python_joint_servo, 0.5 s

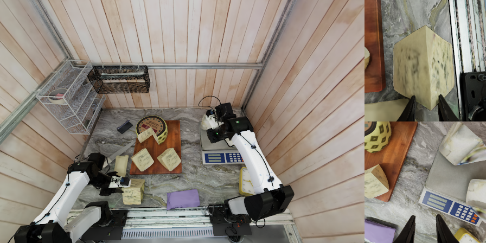R joints 13 80 88 -71 -4 -8, 308 -226 258, 42 17 -89, 36 -93 -1, 25. L joints 4 57 37 -73 29 99, 117 230 90, -3 -49 -87, -100 7 -1, 32. Camera -114 -66 890, 63 -2 -77, -2 -100 0
right.servo_j([0.219, 1.390, 1.534, -1.232, -0.068, -0.135])
right.gripper.move(0.025)
left.servo_j([0.065, 0.989, 0.637, -1.275, 0.510, 1.721])
left.gripper.move(0.032)

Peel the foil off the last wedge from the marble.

left.servo_j([0.130, 1.001, 0.638, -1.291, 0.497, 1.789])
left.gripper.move(0.028)
